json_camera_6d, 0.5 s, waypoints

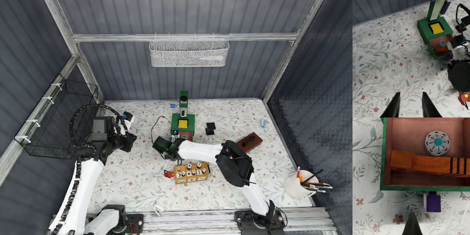R 0 189 937, 8 14 99, 100 2 -8, 0. L -198 86 755, 29 -6 96, 92 30 -26, 28. Camera 880, -1 -63 -77
{"right": {"position": [0.000, 0.189, 0.937], "rotation": [0.036, -0.990, 0.136, 0.996, 0.025, -0.082], "gripper": 0.000}, "left": {"position": [-0.198, 0.086, 0.755], "rotation": [0.269, -0.953, -0.142, 0.919, 0.298, -0.257], "gripper": 0.028}}

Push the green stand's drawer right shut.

{"right": {"position": [-0.006, 0.174, 0.934], "rotation": [0.059, -0.996, 0.064, 0.997, 0.055, -0.062], "gripper": 0.000}, "left": {"position": [-0.198, 0.086, 0.755], "rotation": [0.272, -0.952, -0.137, 0.920, 0.300, -0.254], "gripper": 0.028}}
